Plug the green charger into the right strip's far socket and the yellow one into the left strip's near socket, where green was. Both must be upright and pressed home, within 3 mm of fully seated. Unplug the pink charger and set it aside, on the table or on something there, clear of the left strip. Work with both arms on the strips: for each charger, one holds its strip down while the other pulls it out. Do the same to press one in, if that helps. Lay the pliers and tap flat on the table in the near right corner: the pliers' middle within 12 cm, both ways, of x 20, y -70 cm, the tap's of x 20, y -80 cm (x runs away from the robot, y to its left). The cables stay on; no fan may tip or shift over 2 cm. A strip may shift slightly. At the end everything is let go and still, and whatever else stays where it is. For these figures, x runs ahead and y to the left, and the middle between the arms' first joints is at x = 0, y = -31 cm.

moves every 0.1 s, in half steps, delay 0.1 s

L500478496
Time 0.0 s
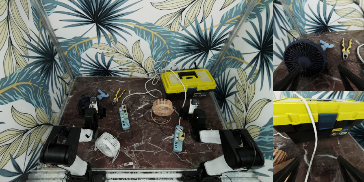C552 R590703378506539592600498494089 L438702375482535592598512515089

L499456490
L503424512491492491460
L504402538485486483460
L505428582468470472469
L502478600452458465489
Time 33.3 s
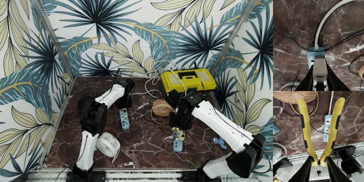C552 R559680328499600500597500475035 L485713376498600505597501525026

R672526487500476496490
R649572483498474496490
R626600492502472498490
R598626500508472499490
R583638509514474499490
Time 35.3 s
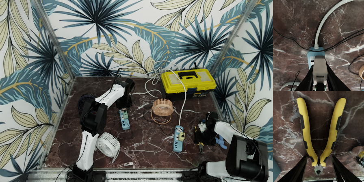C552 R604726324501600498599498487059 L485713376498600505597501525026

hold
hold
hold
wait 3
R498476500
R498452500
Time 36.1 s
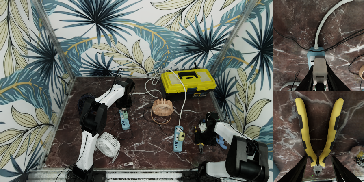C552 R605726324502600499599498487059 L485713376498600505597501525026

R492406501500498500500
R486372505502496500500
R464348500502486496500
R439342490498476494500
R411352484497466490500
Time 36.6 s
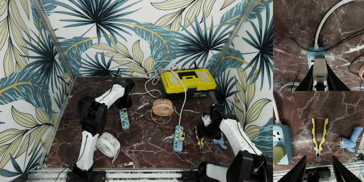C552 R603705329505600507600496493059 L485713376498600505597501525026

R399362482499464486500
R381390491505460484460
R372412504511462481460
R363444523515462481460
R358466541519464483479
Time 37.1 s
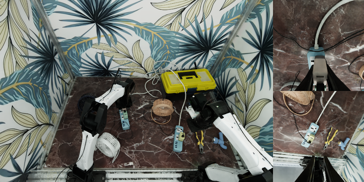C552 R577680330508598518595487528014 L485713376498600505597501525026

R353484553525466486492
R346490564531466490500
R338502568534464494500
R330512573536462498500
R328530567534464502500
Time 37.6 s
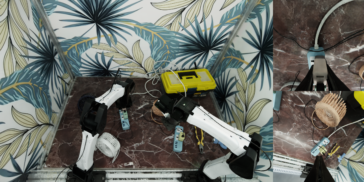C552 R546680337509594532580474554000 L485713376498600505597501525026

R326542563534462504500
R325558555532464506500
R325566551531466508500
R326576545529468510500
R326582541527470514500
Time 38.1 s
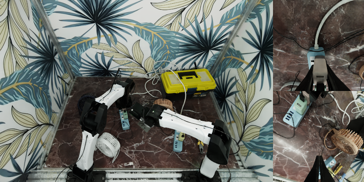C552 R517694345502589546564464567000 L485713376498600505597501525026

R340576536525474514500
R352568531523476517500
R380546528521482517500
R401530522517486515500
R429508517515492513500
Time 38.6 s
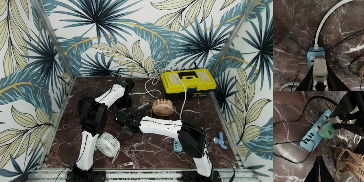C552 R494711349492584553554459573000 L485713376498600505597501525026

R449498511511496509500
R464494506508498507500
R470498504506498506500
R472502502506498504500
R474502502504498504500
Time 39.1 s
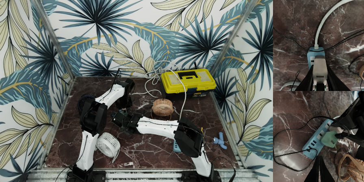C552 R489711351488582556554458573000 L485713375498600505597501525026

R478502501
R488502501
R494500502
hold
hold
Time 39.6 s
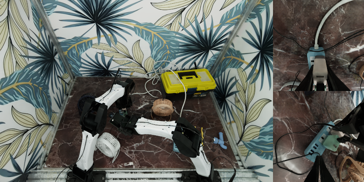C552 R486711351486581557554458573000 L485713375498600505597501525026

hold
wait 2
R499514512
R496526526500504500500
R502536524
R509538519
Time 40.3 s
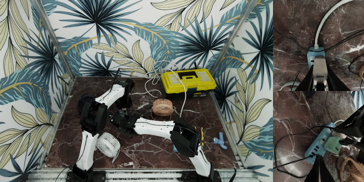C552 R485714352486581557554458573000 L485713375498600505597501525026

R519534509
R524536502
R528536494 L502492500496500498490
R529532486 L502484500492500499490
R535540478494500494500 L504476498490500497490
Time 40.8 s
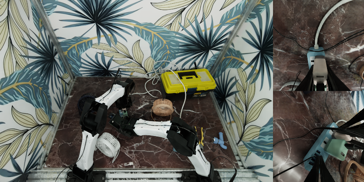C552 R485717354485578560556457571000 L485713375498600504597501525026

R541544475492500493500 L504468498488500495490
R541544477489500489500 L502458498490500493490
R541546477487500487500 L502450498490500493490
R541546477485500487500 L501432508498500494490
R543548477483500485500 L499416514506502496490
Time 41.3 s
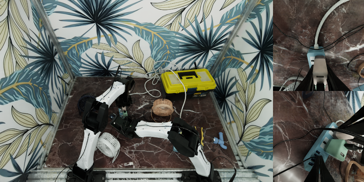C552 R485717354482575563558456569000 L485710376497600498597503526026

R539546478483500485500 L491400543524504494490
R539544480483500485500 L480402567538508496490
R525524490485500487500 L460410603558514494490
R512506501485498487500 L446408632576518493490
R506486508485498487500 L437416650592520494490
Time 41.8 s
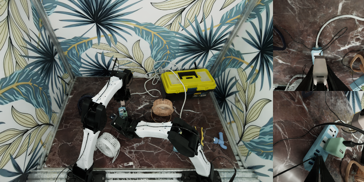C552 R485717353483576563557456569000 L481699383499600509598499522026

R497470514489500489500 L434424660602522500490
R496432504494502496500 L438442666608522503490
R496396494496504502500 L441448674615522507490
R525376480491520515540 L439472672619520511490
R552358469484536525540 L434482668623516514490
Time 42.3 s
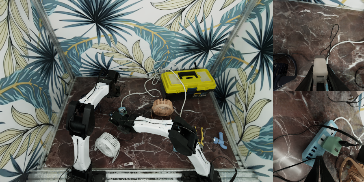C552 R487713353490583555554458573007 L466702399501588547599494510026

R553364477478552535532 L443496648615512515490
R542380491477564542507 L448508634607510515490
R513420517475570542500 L463520611589506512490
R500456532470574538500 L475534586569504510490
R477484544472570532500 L488512565552502505490
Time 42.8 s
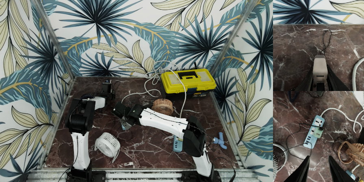C552 R494696351492589546580479556045 L456717414500563578600499501026

R463516546472562526500 L497502546538502502490
R464528538475548518500 L496502528524500500490
R472520530481538515500 L495502518516500501490
R485498515491524511500 L495502512510500501529
R495484508497516508500 L495502508508500501529
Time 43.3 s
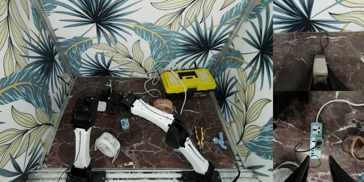C552 R487701359494594534596496529045 L456719420499550587600500501027

R500478504500508506500 L497502508508500501525
R497478510503506508500 L497494512510500499500
R495482510504504508500 L497482516512500499500
R493482512504504508500 L497474516514500499500
R493482512504502506500 L499474514512500499500
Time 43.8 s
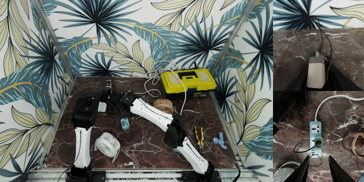C552 R488701359495595531597497525045 L455722419499551586600501501053

R493482510504502506500 L501482510508500499500
R497490508 L502490506
R502504502 L502494504
R502506500 L502496502
R502506500
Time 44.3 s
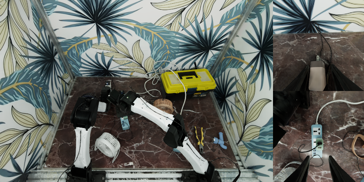C552 R486698360492594533597500524045 L455720420499547588600500501053

R502506500
R502506500
R502504500
hold
hold
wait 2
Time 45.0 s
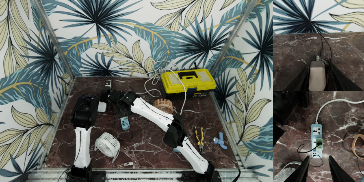C552 R487698360493594533597499524045 L455720421499547588600500501053

hold
hold
hold
hold
hold
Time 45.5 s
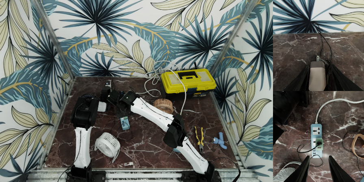C552 R487699360493594533597499524045 L455720420499547588600501501053

hold
L500476502
L498452502
L504412504494506498500
L513372509488512499500
L527374518474524498500
L537408518456536497500
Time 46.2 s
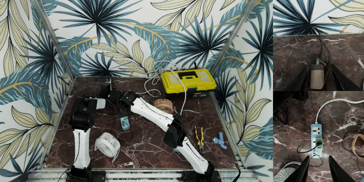C552 R487699360493594533597499524045 L456710423501551586600501499053

L543474483434544494500
L545534445415548491500
L546584407405550486460
L549606381399552480460
L547594361398550474464
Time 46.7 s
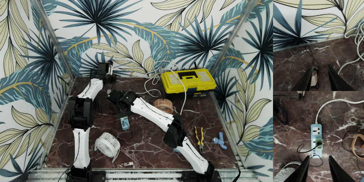C552 R487698360493594533597499524045 L464692427522570568597493476025

L547566355404548470485
L548548347410546464500
L548544339411542460500
L545550329409538454500
L543552325409534450500
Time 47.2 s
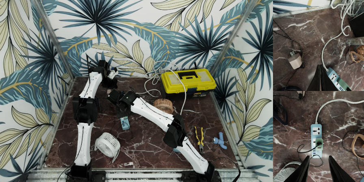C552 R487698360493594533597499524045 L471700408546586522585464461000

L539554325414526445500
L536550333422518445500
L540548365443510454500
L546526405466504464500
L541504451488500475500
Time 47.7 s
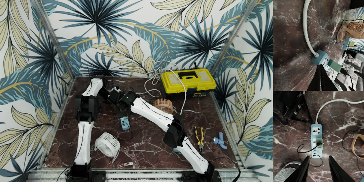C552 R487698360493594533597499524045 L476715381566571475567430478000

L527504478501500484500
R497516510 L517514487499500488500
R495530520 L509524485497500492500
R492548531500498500500 L505522486
R490560537 L503522484
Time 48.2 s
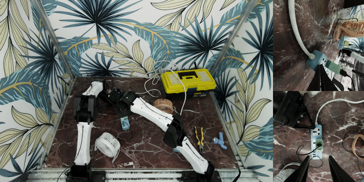C552 R487700361493594533597499523045 L479716378572565476561424479000

R490560531 L501522484
R488558525 L501522484
R491556519 L499522484
R491556515 L499522484
R493544510 L499520484496504502500
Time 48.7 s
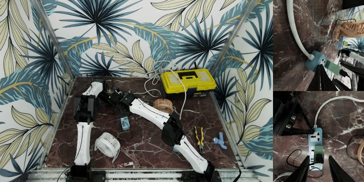C552 R486709365494594533597498524045 L479716378574564477560423479000

R495532510 L499520484496504502500
R495520508 L499520484496504504500
R497518508 L499520484494504504500
R496518506 L497520484494504504500
R496518506 L497520484494504504500
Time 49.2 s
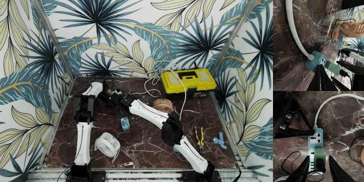C552 R486712366494594534597498524045 L479716378574563477560423478000

R498516504 L497520484494504504500
R500514502 L497520486494502504500
R500510500 L497520486492502504500
R502506500 L497520486492502504500
L497520486492502504500
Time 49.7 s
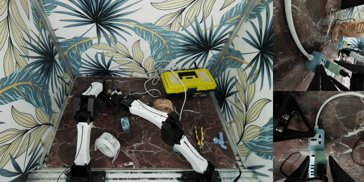C552 R485714366492594533597499525045 L480716378574563477559422478000

L497520486492502504500
L497520486492502504500
L497520486492502504500
L497520486492502504500
L497520486492502504500
L497520486492502504500
L497520486492502504500
L497520486492502504500
R502498498500500500460 L497520486492502504500
R502498498500500500460 L497520486492502504500
R500496500502500502473 L497520486492502504500
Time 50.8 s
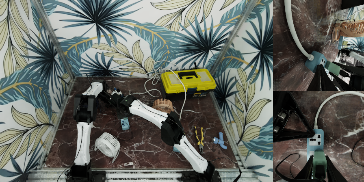C552 R485714367493594533597499524027 L480716378574563478559422478000

R498496498500500502474 L497520486492502504500
R498496498500500502474 L497520486492502504500
R498496498 L497520486492502504500
L497520486492502504500
L497520486492502504500
L497520486492502504500
L497520486492502504500
L497520486492502504500
L497520486492502504500
L497520486492502504500
L497520486492502504500
L497520486492502504500
L497520486492502504500
L497520486492502504500
L497520486492502504500
R496490502502500502490 L486530493496502502500
R494484506504500504490 L476542502500500500500
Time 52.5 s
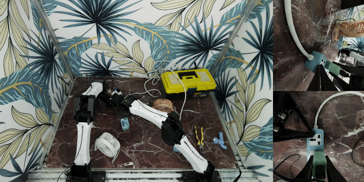C552 R485714367492594533597499524027 L480716378574563478559422478000

R491478511506500506490 L474548500
R489472513508500507490 L474554498
R485466517511500509490 L474552498496500504500
R483460521513502511490 L474552498495500508500
R481452523515502513490 L474552498495500508500
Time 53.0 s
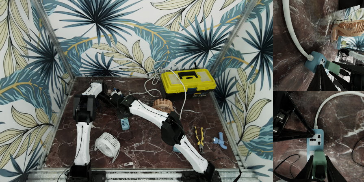C552 R485714367492594533597499524027 L480716378577560478556420476000

R480444525517502513490 L474552498495500510500
R479434523517502513490 L474552498495500510500
R479424523517502513490 L474552498495500510500
R485402517517502513490 L474552498495500510500
R493384508515500513490 L476554496495500510500
R514368501515502511490 L488534493495502512500
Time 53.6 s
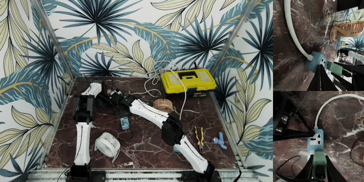C552 R485712367492594534597500524027 L479715378578559479554420476000

R536348494515506511490 L499516492493502512500
R578340493515512509490 L504492494493502512500
R616354495510518505490 L502472500495502512500
R652388492508524499490 L513436481496500526500
R666412496508526499490 L522402461496496536500
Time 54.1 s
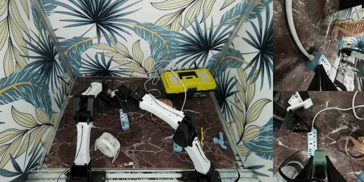C552 R497689364488592537598504520027 L479716379574563478559423475000

R669438483508526499490 L545370425499490550500
R661446478510526503490 L566344408506488560500
R655458476512526505490 L588352400516474557500
R653466474514526505490 L596378402519460551500
R651484472514526503490 L600422404526440536500
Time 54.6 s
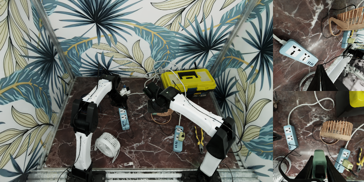C552 R534682357497593537600502503027 L493695363548586484580449468000

R648496471512524503490 L607446419536426524500
R642518467512522501490 L612462439547418507500
R636536463512520501490 L618462461556414492500
R612558463510514501490 L621466476561410478500
R594570470510510503490 L621470482562410470500
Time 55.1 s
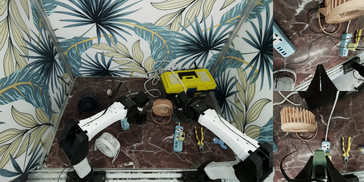C552 R567688346505593537598502482027 L517691339532593517594471484000

R554572491512504503490 L625480480557410458500
R523568509514498503490 L625484476557412446500
R496550526516494503490 L621508474548416437500
R488536533516494505490 L616528471542420429500
R489528523508496503490 L608538471535430420500
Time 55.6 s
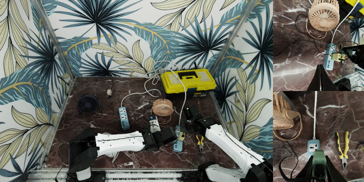C552 R579704341507592539597503477026 L542696325533574559589455508000

R491516515 L606538469530436410500
R491496519506496502490 L595530474524446410500
R491492517506496500490 L589522476521454413500
R493494514 L569504486517464427500
R493494512 L558488492512472437500
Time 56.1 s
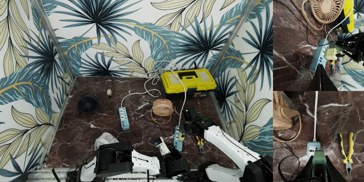C552 R578708342506591540597504477026 L559712315537549579561423519000

R497494512 L542468501507480453500
R497492510 L531458508504486466500
R499492508 L521464509503492478500
R498492506 L514476505501494486500
R498492506 L512482503499496490500
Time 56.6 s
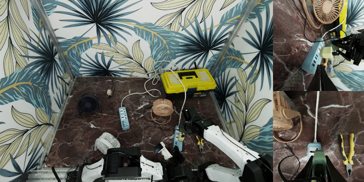C552 R578708342505591541598504478026 L564711315538537585543412519000

R498492506 L512486503499498492500
R498494504 L510490501500500494500
R500496502 L506496502
hold
hold
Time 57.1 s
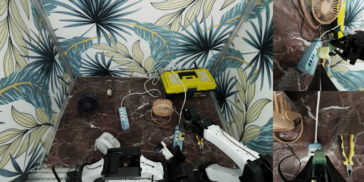C552 R578707343505591542598504478026 L565709315538535585539410519000

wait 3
L507512512498498500500
L513520521
L518530527498496500500
L514536533
R496504498498498500490 L508536524
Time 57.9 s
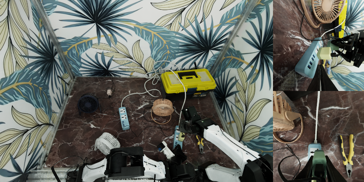C552 R578707343506591542598504478026 L568712317537535586539410520000

R492510495496496500490 L503532510
R490518495492496499490 L502528500
R490526495488496497490 L500530498
R494528494486496497490 L498530498498504504500
R496526494488498497490 L494528496499504508500
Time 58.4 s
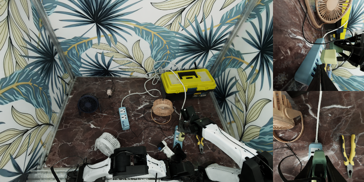C552 R577709343506592540598502480026 L569715320536533587535409521000

R498518494492498499490 L492528497499504510500
R498512494494498498490 L492528497499504512500
R498510494 L492528497499504512500
R498508494 L492528497499504512500
R498510494 L492528497497504512500
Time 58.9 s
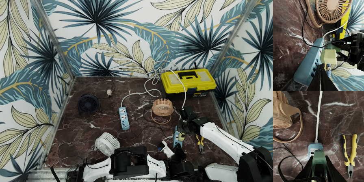C552 R577710343507592537598500480026 L569715320537533587533408520000

R498510494 L492528497497504512500
R498514494492500501490 L490528497497504512500
R500516496492500499490 L492526497499504510500
R498518498490500499490 L492524497499504510500
R498516500492500499490 L492524497499504510500
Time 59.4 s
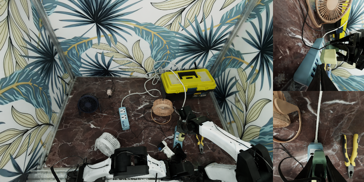C552 R576712343508593535598499481026 L569715320537532587534408520000

R498514500492500501490 L492524497499504510500
R498512498494500500490 L492524499497502510500
R500510498494500500490 L492522499497502510500
R500512498494500500490 L492522497497502510500
R500510498 L492522497497502510500
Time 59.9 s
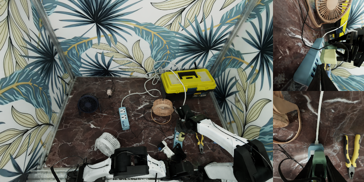C552 R576713344509594533598497481026 L569715320537532587533408520000

R502510498 L492522499497502510500
R502510498 L492524499497502510500
R502510498 L492522497497502510500
R502510498 L492522497497502510500
R500510498 L492522497497502510500
R500510498 L492522499497502510500
R500510498 L492524499497502510500
R500510498 L492524497497502510500
R500510498 L492522497497502510500
R500510498 L492522497497502510500
R500510498 L492522497497502510500
R500508498 L492522499497502510500
R501514490498508500490 L492522499497502510500
R503520484498516500490 L492522499497502510500
R507530480494516500490 L492522497497502510500
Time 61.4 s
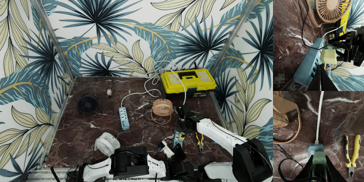C552 R576713344509594532598497480026 L569715320537532587533408520000

R506542474490512501490 L492522499499502510500
R506552472488508499490 L492522499497502510500
R508560467486506499490 L492522497497502510500
R508556465486504499490 L492522499497502510500
R508554465486504499490 L492522499497502510500
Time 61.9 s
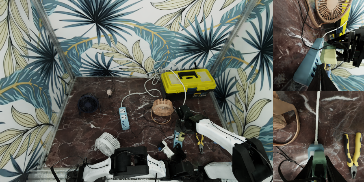C552 R576714344510594532597498476026 L569715320537532587533408520000

R505540482494504500490 L492522497497502510500
R504528496502504500490 L492522497497502510500
R504528496 L492522499497502510500
R504530496 L492522499497502510500
R504532494 L492522499497502510500
R504532494 L492522497497502510500
R504534494 L492522499497502510500
R504532494 L492522499497502510500
R504532494 L492522497497502510500
R504532494 L492522499497502510500
R504534494 L492522497497502510500
R504534494 L492522497497502510500
R504532494 L492524497497502510500
R504532494 L492522497497502510500
R504532494 L492522499497502510500
R504524494 L490528497497502510500
R504516496498500500490 L490532495499502510500
R504508496498498502490 L490532497497502510500
R504502496 L490532497497502510500
